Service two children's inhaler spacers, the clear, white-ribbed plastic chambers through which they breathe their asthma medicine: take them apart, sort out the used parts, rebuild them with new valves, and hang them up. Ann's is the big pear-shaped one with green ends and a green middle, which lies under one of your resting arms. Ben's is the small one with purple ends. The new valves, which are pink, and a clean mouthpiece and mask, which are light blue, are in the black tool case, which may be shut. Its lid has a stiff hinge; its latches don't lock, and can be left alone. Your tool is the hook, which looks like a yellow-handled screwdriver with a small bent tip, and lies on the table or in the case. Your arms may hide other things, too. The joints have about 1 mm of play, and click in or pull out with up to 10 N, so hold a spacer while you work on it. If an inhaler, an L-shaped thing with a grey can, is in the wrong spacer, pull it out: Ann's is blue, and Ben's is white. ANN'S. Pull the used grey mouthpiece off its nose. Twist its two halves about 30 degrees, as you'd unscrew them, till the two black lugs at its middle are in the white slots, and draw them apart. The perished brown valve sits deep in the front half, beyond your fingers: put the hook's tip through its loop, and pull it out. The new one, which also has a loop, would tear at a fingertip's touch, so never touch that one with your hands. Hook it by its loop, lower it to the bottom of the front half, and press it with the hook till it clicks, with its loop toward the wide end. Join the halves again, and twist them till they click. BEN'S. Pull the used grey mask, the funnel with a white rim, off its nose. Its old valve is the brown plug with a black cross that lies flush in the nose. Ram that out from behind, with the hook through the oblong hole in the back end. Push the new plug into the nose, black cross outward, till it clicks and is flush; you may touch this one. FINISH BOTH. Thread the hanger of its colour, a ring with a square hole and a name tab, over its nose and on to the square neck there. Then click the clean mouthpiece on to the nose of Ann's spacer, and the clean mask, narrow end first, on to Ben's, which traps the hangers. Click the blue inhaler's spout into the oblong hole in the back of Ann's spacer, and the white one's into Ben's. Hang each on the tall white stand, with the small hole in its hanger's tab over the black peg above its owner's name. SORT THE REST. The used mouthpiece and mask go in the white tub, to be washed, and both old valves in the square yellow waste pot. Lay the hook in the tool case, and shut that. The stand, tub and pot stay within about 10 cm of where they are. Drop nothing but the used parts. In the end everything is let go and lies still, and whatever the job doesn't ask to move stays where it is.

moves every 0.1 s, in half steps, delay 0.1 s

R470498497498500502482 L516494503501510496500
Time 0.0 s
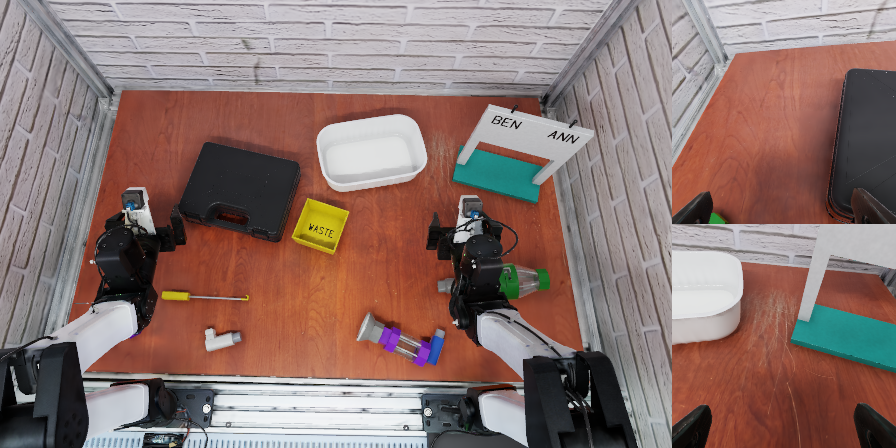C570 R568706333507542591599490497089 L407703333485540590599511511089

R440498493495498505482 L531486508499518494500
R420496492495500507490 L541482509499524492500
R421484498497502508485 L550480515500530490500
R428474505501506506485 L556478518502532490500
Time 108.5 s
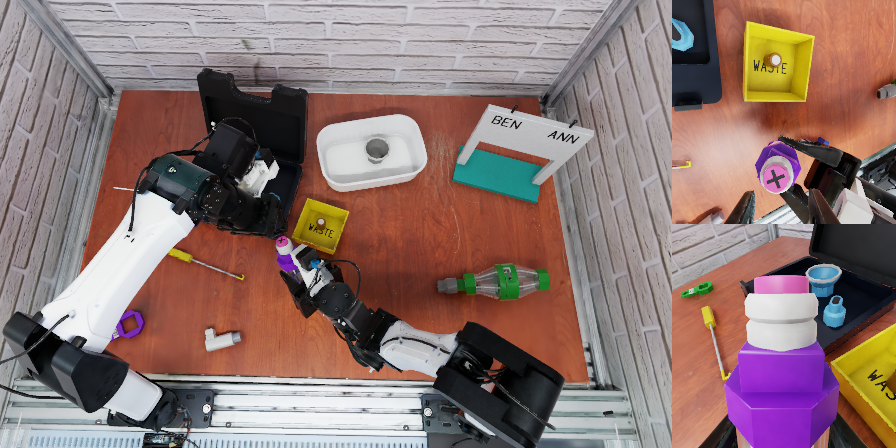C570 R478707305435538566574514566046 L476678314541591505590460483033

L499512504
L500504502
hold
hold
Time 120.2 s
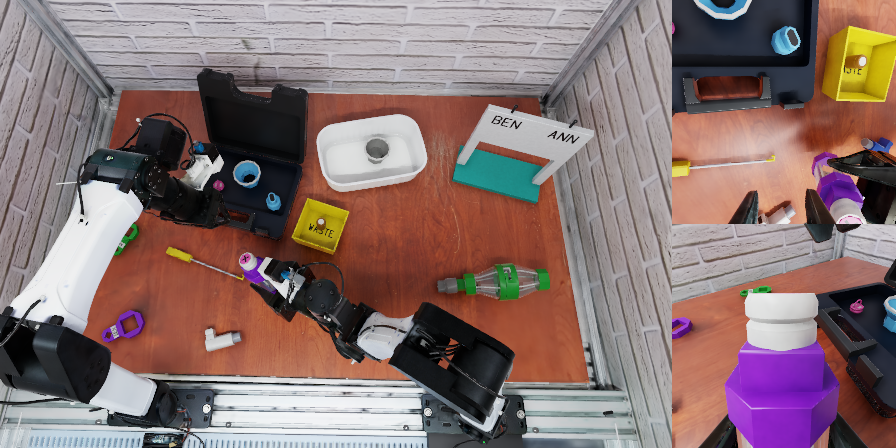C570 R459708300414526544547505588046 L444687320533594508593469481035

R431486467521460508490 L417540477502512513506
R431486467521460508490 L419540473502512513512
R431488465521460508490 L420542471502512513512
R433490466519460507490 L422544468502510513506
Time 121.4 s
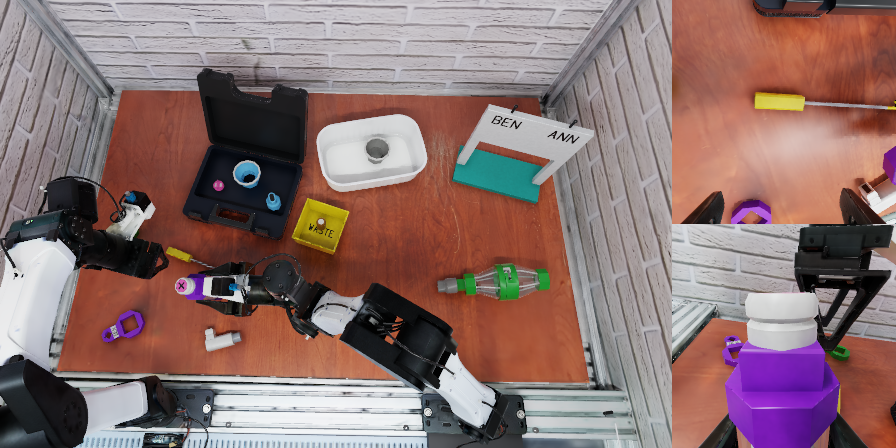C570 R431702291400509504502483599046 L408702301517598514596487477074

R491522482501488494490 L454546431502512511500
R493520484499492494490 L472536452501512508500
R492518488499494494490 L475536449501512508500
R492518490499494496490 L476538443501512508500
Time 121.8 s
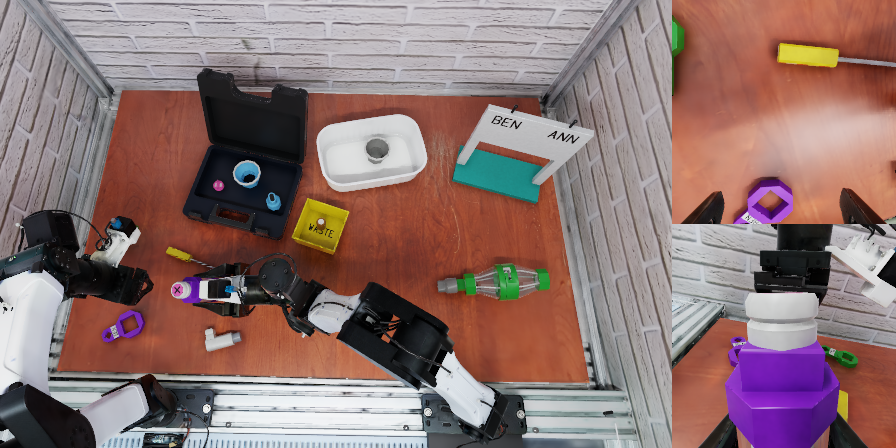C570 R430703290400509501499482598046 L402706293513598516597492475074

R492516490499496496490 L472544428499510508500
R495512493 L480536444497510508500
R497504495 L486532453497510506500
L491530458497508504500
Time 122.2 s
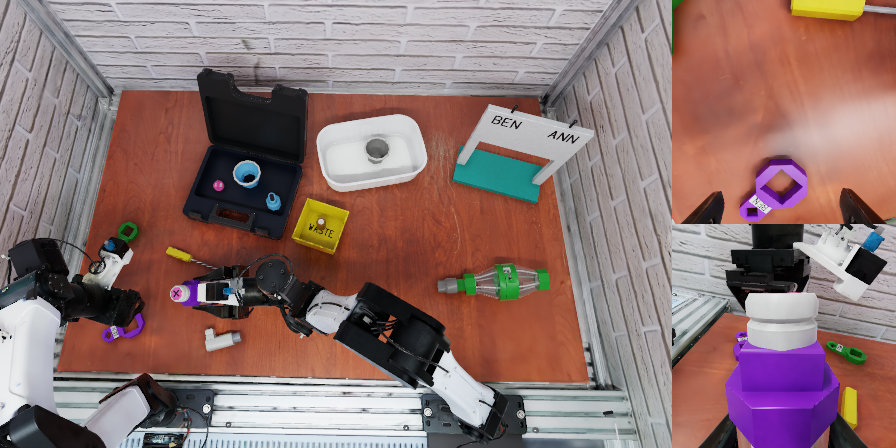C570 R429705289401512499497483598046 L397710284508598518596497474074

R500496502 L494530454
R500496502 L497528459496504501500
L498526465
L501526470496504499500
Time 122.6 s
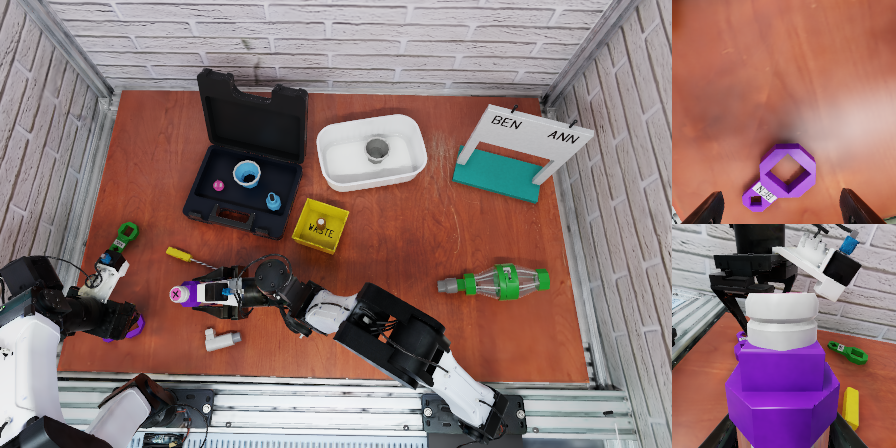C570 R429705289401512499497483598046 L394712279505598519597500474074

L503524472
L505524472
L505522474496502497500
L505522474
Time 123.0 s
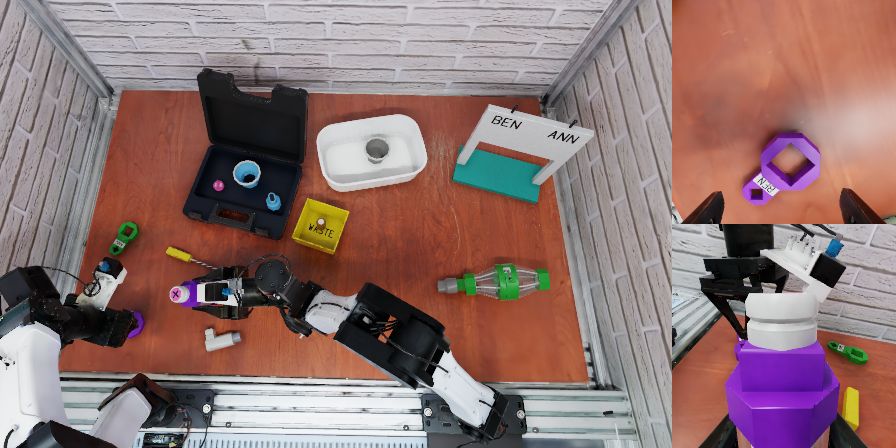C570 R429705289401512499497483598046 L393713276504598520597502475074

L508520479494504497500
L509520483494504497500
L512520488495504495500
L512518488495504495500
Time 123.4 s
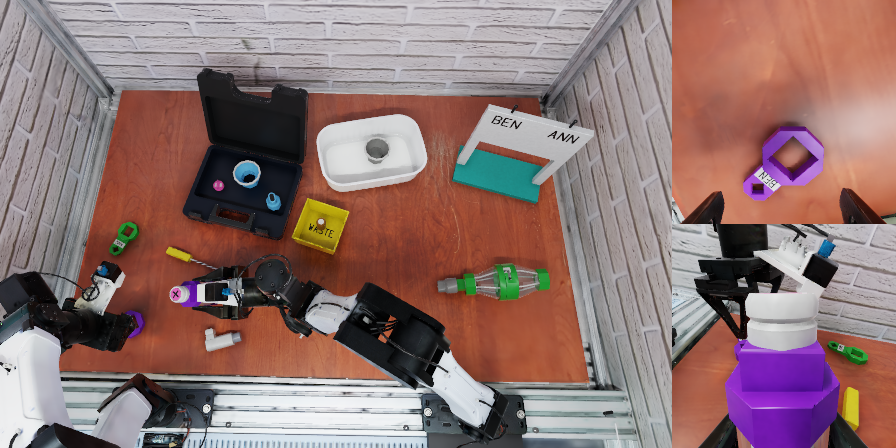C570 R429705289401512499497483598046 L393713275503598520597503475074

L510518488495504495500
L512518488495502495500
L510514490495502495500
L507510495
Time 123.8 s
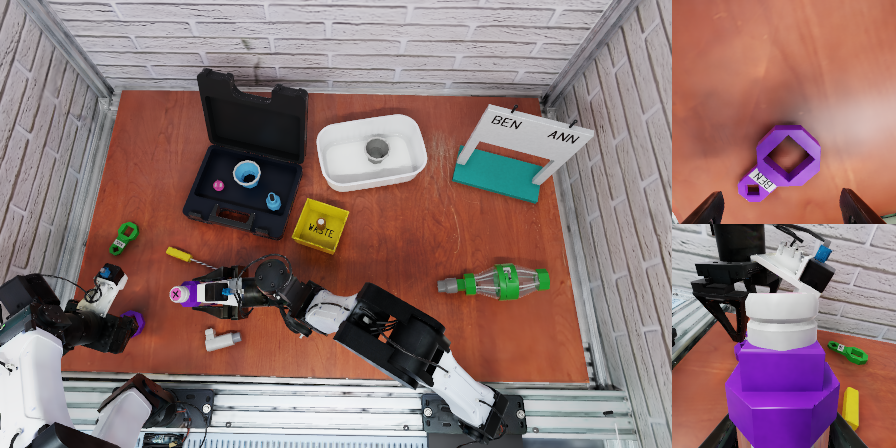C570 R429705289401512499497483598046 L394715274504598519597501474074

L502504498
L502504498
hold
hold
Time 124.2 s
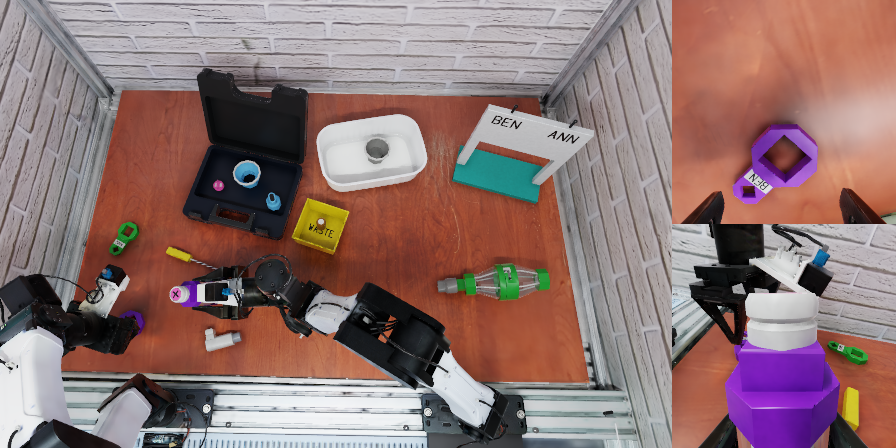C570 R429705289401512499497483598046 L394715273505598518596500474074

hold
L503512505
L504522509
L504532511
L504532513
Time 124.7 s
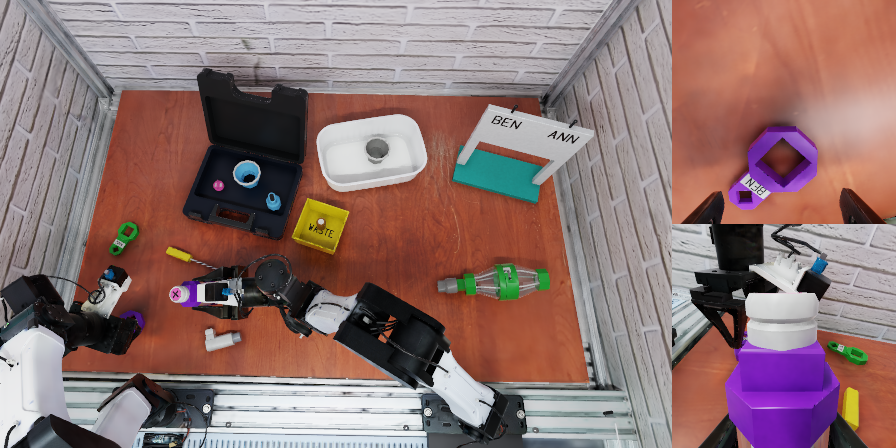C570 R429705289401512499497483598046 L394718273506598517596499473074

L499520514
L498516514
L496514513
L498518510
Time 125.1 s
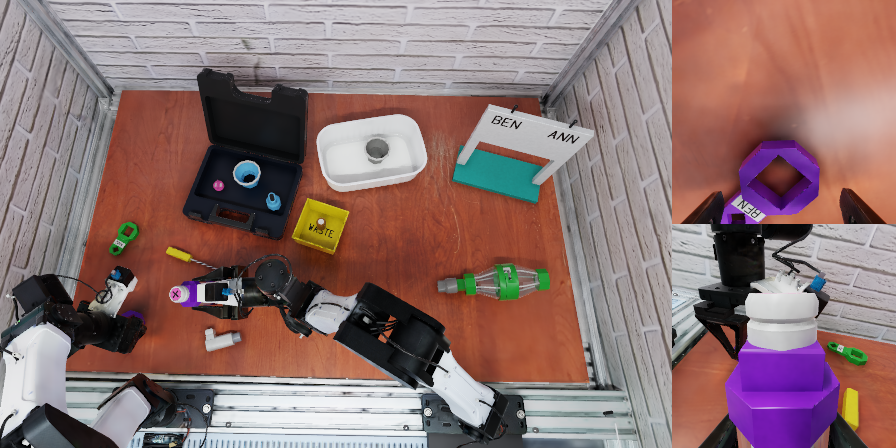C570 R429705289401512499497483598046 L395722274506598517596499473074

L499518508
L499518508
L501516508
L501514508
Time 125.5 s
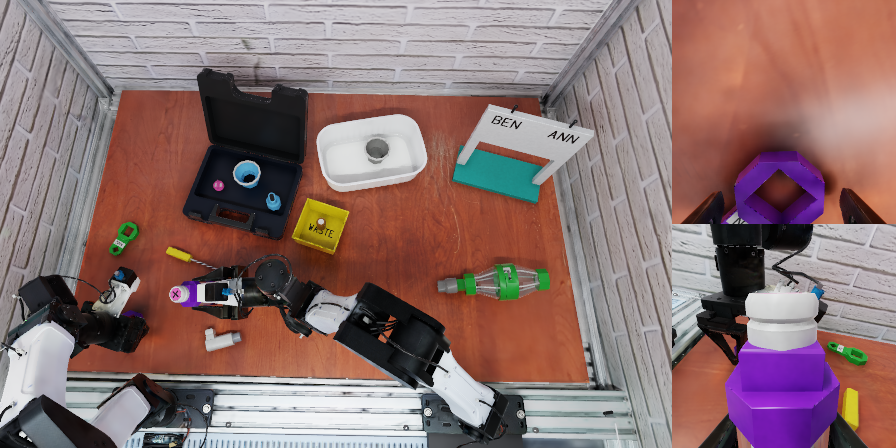C570 R429705289401512499497483598046 L395725274506598517596499473074

L499508508
L497504508
L497502506
hold
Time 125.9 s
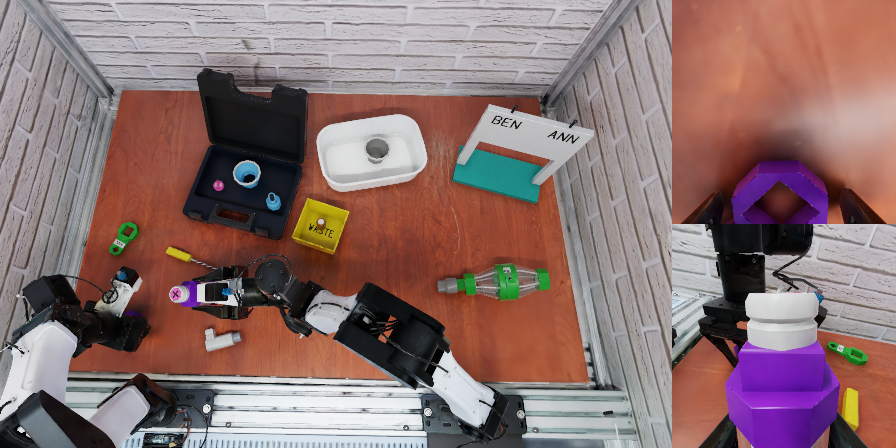C570 R429705289401512499497483598046 L395726275506598518596499473074

hold
hold
hold
hold
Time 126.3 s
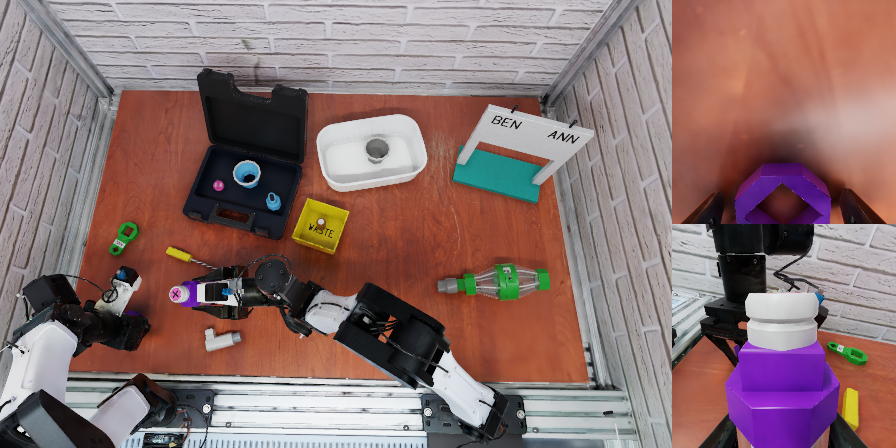C570 R429705289401512499497483598046 L395726276505598518596500473074

hold
hold
L500500500498500500460
L500500500498500500460
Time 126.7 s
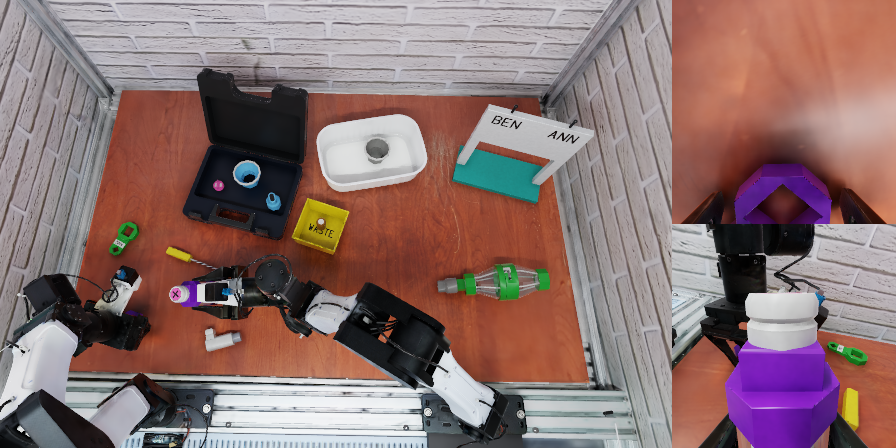C570 R429705289401512499497483598046 L395726276505598518597500474064

L500498500500500500460
L502500500500500500460
L502500500500500500460
L508472489496500497490
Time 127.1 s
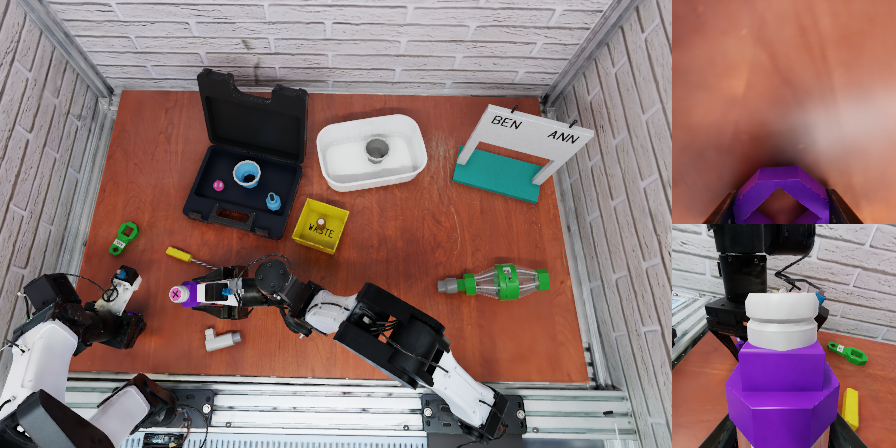C570 R429705289401512499497483598046 L395726276505598517597500474054

L516442480491500492490
L525408484496506491490
L529386497502512490490
L552376505509522485490
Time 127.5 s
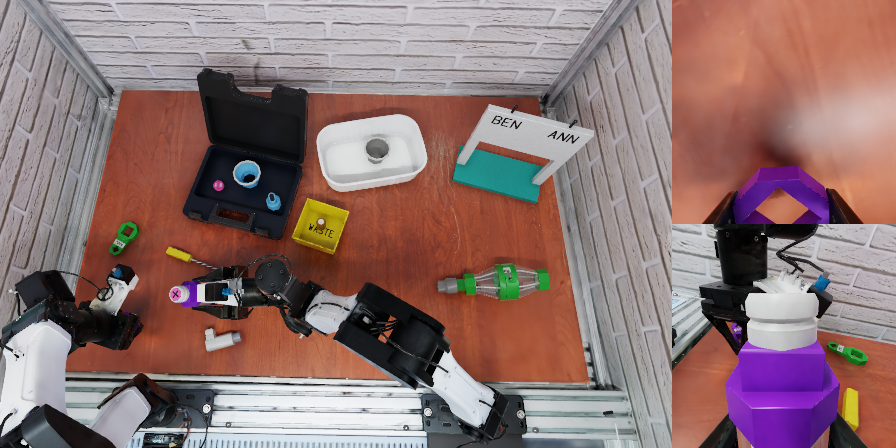C570 R429705289401512499497483598046 L396718275506599516596498474054

L574372509514530478490
L589372514519536475490
L593372515523538476490
L598382511523538476490
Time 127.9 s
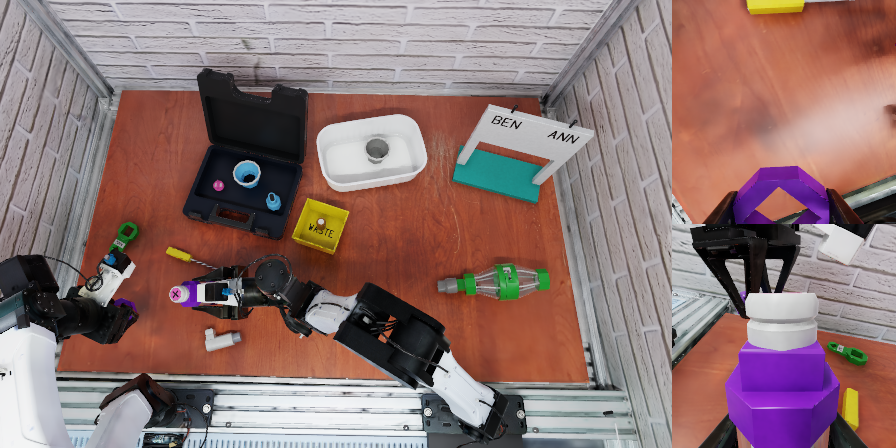C570 R429705289401512499497483598046 L404697279514596524591497458054

L600390510522538478490
L601408506520536477490
L601420506518532477490
L587440503514524478490
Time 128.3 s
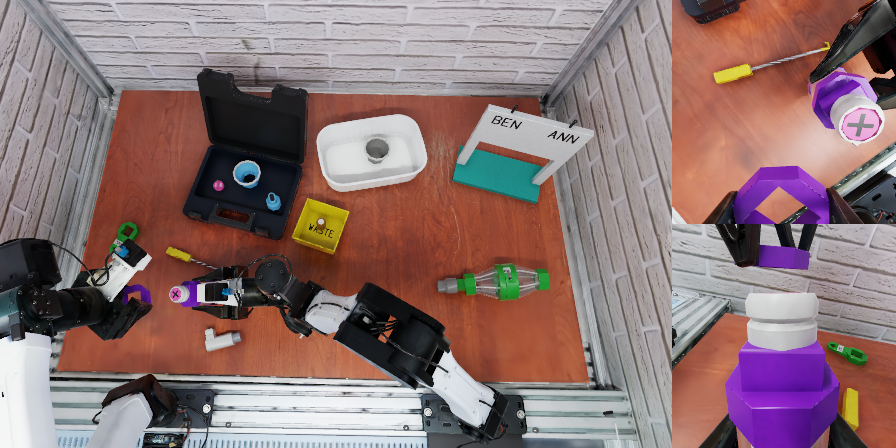C570 R429705289401512499497483598046 L418683281527592528580495440054

L571452503514518480490
L554462504513512484490
L540466505512506488490
L531476508512504490490
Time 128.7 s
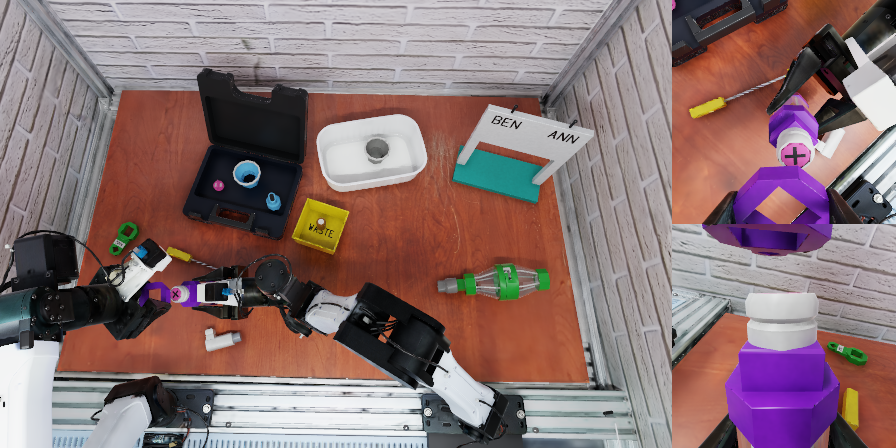C570 R429705289401512499497483598046 L427680281535590527573492433054

L523484510512502492490
L518490511510502492490
L516498511509502494490
L517502509507502493490
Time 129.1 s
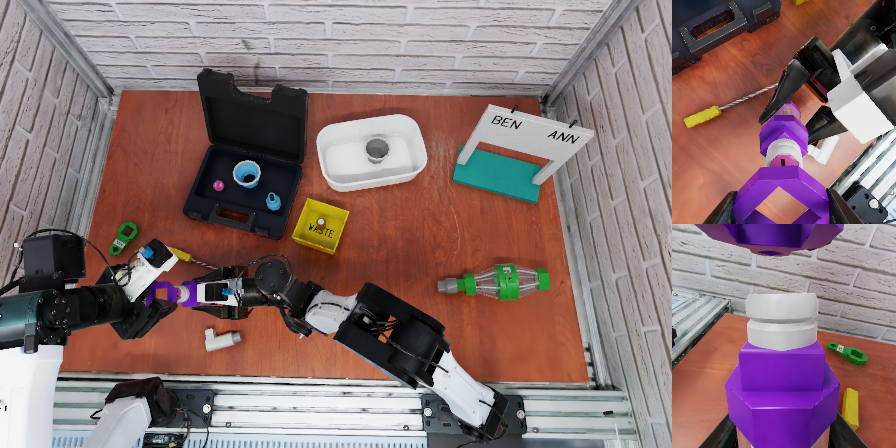C570 R429705289401512499497483598046 L428680281536589528573492432054

L517504509509502494490
L515498509509502494490
L511492508509502494490
L509488508509502496490
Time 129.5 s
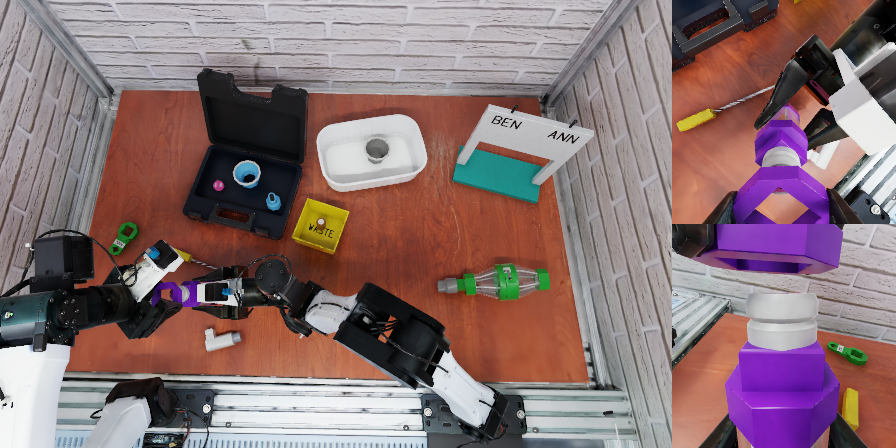C570 R429705289401512499497483598046 L430683282537589528573491432054

L509488508509502496490
L509488506509502496490
L509488504507502495490
L508490503507502495490
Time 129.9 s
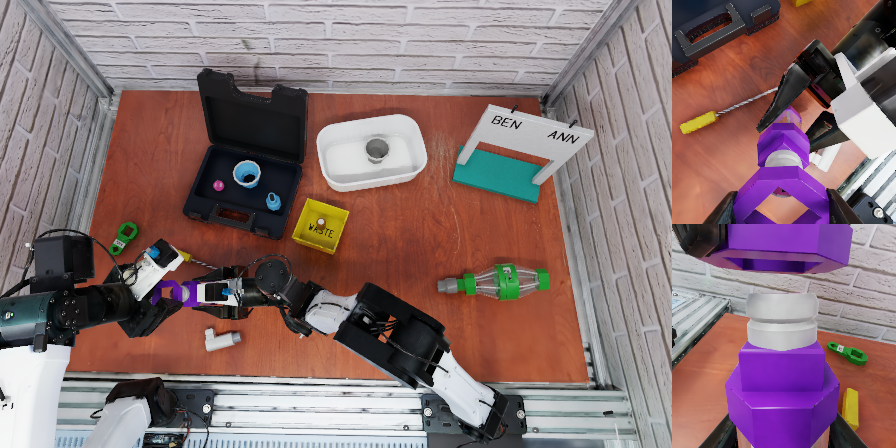C570 R429705289401512499497483598046 L430682282537588530573492432054

L506492501
L504494501
hold
hold
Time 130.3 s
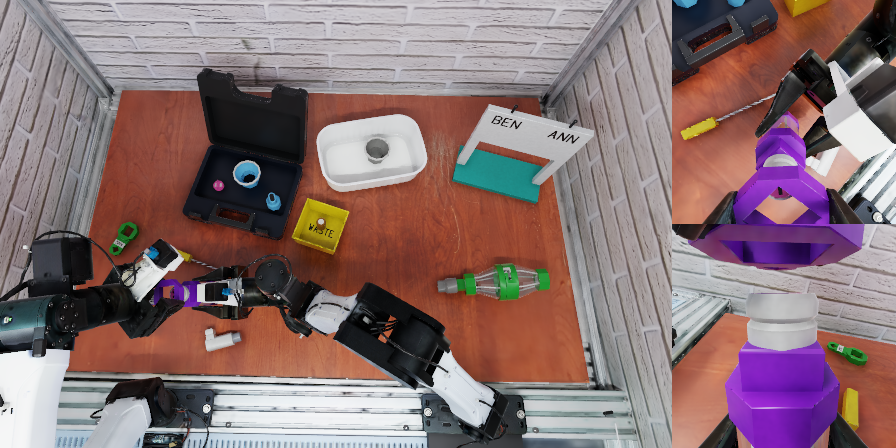C570 R429705289401512499497483598046 L431681282539587531572492431054

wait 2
L500506502502502500490
L501512504504504503490
L503516507506508503490
L501516506508508503490
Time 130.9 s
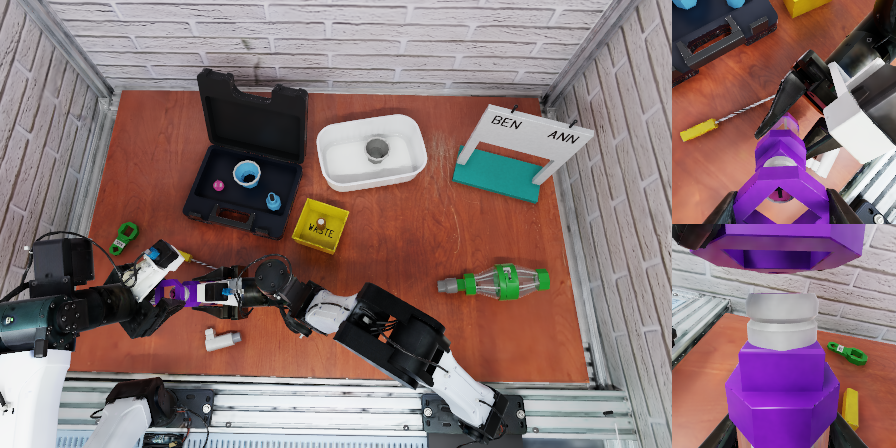C570 R429705289401512499497483598046 L431682283540586531571492430054

L499510506508506503490
L499504504506504503490
L499500504
hold
